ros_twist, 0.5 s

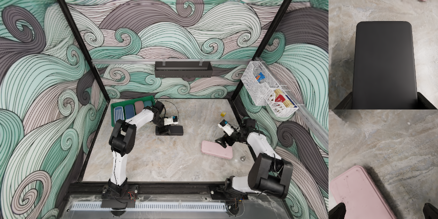R 299 -316 118, 45 43 -78, 67 -74 -2, 94. L 363 23 95, -5 -59 -81, -100 -1 7, 69. Camera -128 50 895, 65 1 -76, 1 -100 -1

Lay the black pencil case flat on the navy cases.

right_twist: {linear: {x: -0.030, y: 0.002, z: -0.023}, angular: {x: 0.00, y: 0.03, z: 0.48}}
right_gripper: {position: 0.094}
left_twist: {linear: {x: 0.053, y: 0.087, z: 0.009}, angular: {x: 0.00, y: -0.02, z: 0.50}}
left_gripper: {position: 0.029}
